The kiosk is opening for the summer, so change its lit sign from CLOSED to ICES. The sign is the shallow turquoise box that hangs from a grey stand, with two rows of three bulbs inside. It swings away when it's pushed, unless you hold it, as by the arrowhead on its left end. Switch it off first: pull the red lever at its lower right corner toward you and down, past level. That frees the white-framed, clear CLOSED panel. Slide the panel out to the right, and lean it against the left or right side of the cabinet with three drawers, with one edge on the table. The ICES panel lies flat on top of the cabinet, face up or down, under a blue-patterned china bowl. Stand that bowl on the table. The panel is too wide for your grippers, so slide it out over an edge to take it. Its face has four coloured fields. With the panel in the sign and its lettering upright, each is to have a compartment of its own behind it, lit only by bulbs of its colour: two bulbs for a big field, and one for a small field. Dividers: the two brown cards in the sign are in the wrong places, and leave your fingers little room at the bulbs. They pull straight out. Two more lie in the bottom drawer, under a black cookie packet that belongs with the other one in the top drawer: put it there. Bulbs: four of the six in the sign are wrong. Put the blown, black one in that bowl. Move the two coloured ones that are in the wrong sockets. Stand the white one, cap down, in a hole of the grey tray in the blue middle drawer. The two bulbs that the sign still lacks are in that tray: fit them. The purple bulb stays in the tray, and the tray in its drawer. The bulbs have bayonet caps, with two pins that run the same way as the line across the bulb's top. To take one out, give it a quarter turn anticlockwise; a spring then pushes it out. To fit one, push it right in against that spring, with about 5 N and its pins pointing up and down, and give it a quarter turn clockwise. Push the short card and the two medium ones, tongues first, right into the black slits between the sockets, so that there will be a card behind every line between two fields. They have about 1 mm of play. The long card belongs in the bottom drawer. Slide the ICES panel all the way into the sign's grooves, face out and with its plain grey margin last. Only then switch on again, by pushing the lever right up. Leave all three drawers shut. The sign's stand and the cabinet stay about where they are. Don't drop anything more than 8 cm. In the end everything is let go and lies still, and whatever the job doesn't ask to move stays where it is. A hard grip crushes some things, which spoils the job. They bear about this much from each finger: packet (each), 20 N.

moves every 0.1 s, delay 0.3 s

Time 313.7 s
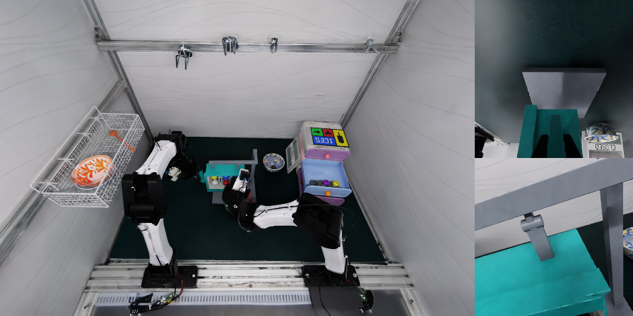C551 R506675370503510599595531494024 L465688371541591498500502600010

R500498514499497537490 L499500505503502500490
R500497515499497537490 L499500506504502500490
R501497515499497537490 L499500507504502500490
R501497515499497537490 L499500508505503500490
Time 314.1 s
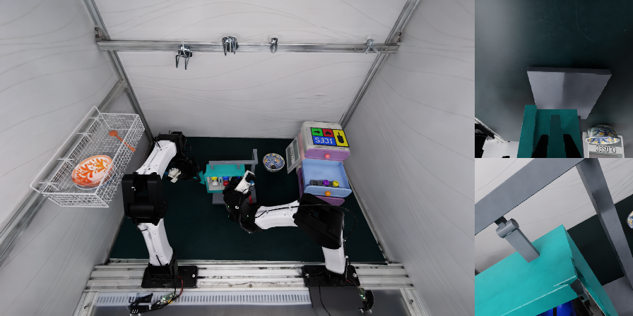C551 R506675370501510600583555494024 L465688369542591496499505600010

R501497515499497536490 L499500508505503500490
R501498515499497535490 L499500509505503500490
R501498515499498534490 L499500508505503500490
R501498515499498533490 L499500508505503500490
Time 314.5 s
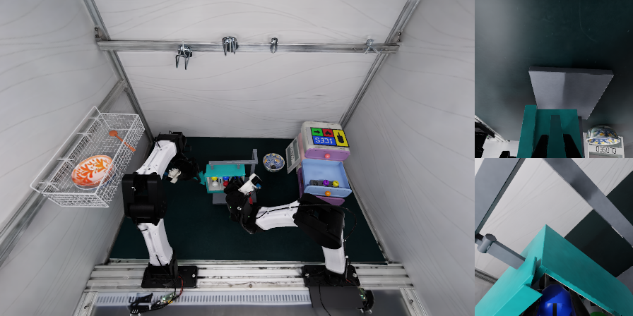C551 R506675370498508600559581494024 L465688369542591495498506600010

R501498515499498533490 L499500508505503500490
R501498514499498533490 L499500507504502500490
R501498514499498533490 L500500505503502500490
R501499513500499533490 L500500504503502500490
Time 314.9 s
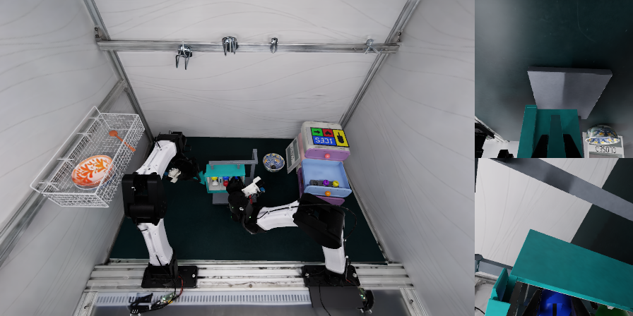C551 R506675370495507600532595495024 L465688369542591496499505600010

R501499510500499524490 L500500504502502500490
R502500507500499515490 L500500504
R502500503500499508490 L500500503
R501499500500499505490 L500500503
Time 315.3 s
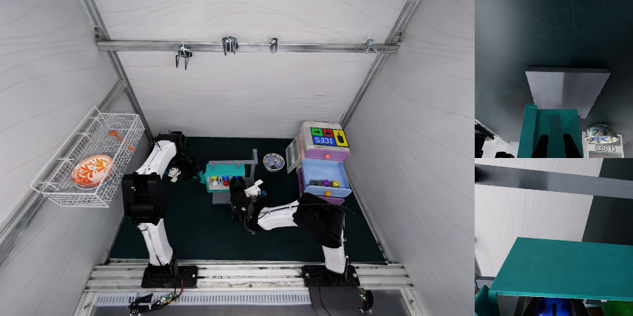C551 R506675370493506600507600494024 L465688370542591497499504600010

R501499499500500503490 L500500503
L500500503
L500500503
L500500503
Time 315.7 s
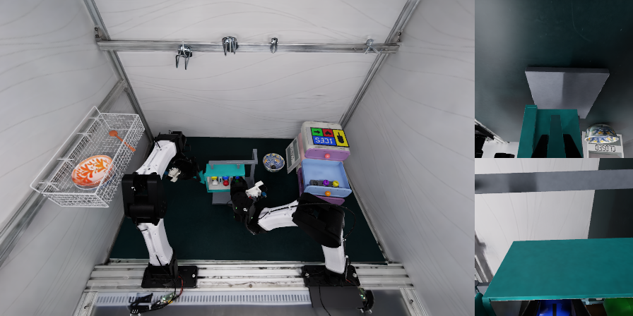C551 R507675370491505599497600495024 L465688370542591497499503600010

L500500503
L500500503
L500500503
L500500502
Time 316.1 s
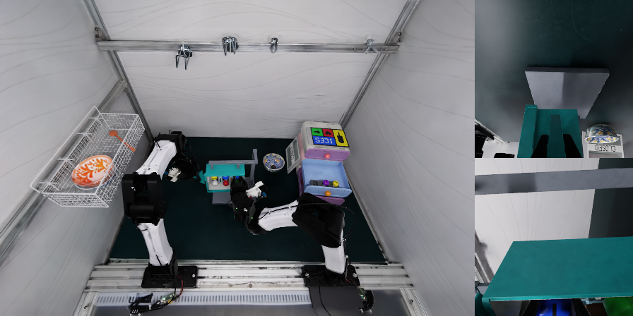C551 R507675370491505599497600495024 L465688370542591497499503600010

hold
hold
hold
hold
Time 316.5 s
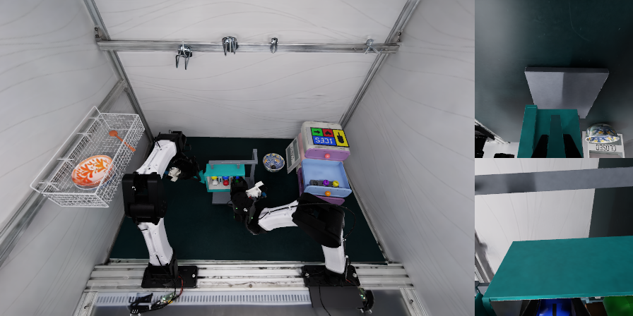C551 R507675370491505599496600495024 L465688370542591497500503600010

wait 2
R501499500500500500515
R501499500500500500515
R500498500500500501511
R498491501502499504500
R498491501502499504500
R498492501502499504500
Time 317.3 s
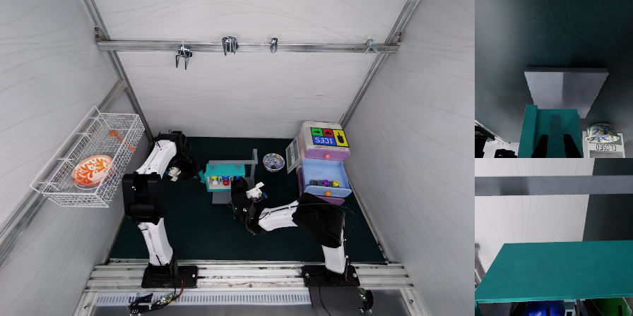C551 R507677370492507599501600493038 L465688371542591498501502600010

R498492494504504503500
R499491487506509503500
R499492479505509503500
R495492474505505504500
R493492470503501504500
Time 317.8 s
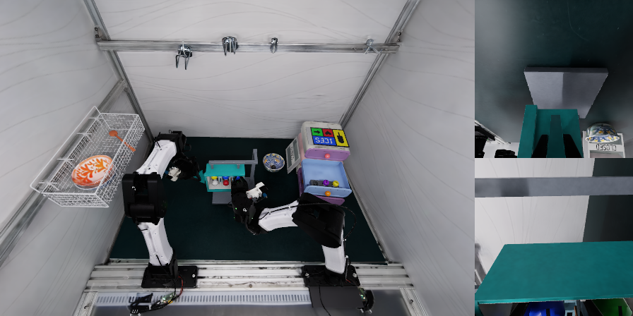C551 R508677370494507600501600493038 L465688371542591498501502600010

R493491469503500504500
R494489471503499505500
R494484473504499507500
R494481482504499508500
